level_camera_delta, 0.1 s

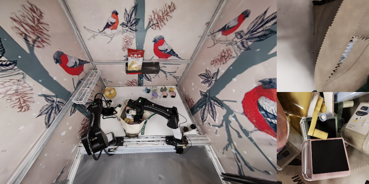R 3 716 293, -3 100 -4, 19 4 98, 88. L -227 710 336, 53 81 26, 84 -54 -4, 10. Camera 884, 0 76 65, 100 0 0

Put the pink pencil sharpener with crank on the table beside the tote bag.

R496530501498501495501 L500500500500500500495
